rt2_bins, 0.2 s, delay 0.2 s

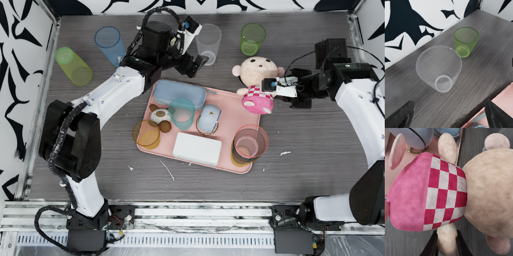R 340 -222 151, 27 45 -85, 96 -2 29, 18. L 484 20 157, 57 -61 -55, -73 -68 0, 89. Camera 2 1 873, 31 3 -95, 0 -100 -3

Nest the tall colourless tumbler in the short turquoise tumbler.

0 125 131 128 128 128 129 222 130 126 126 128 127 129 0
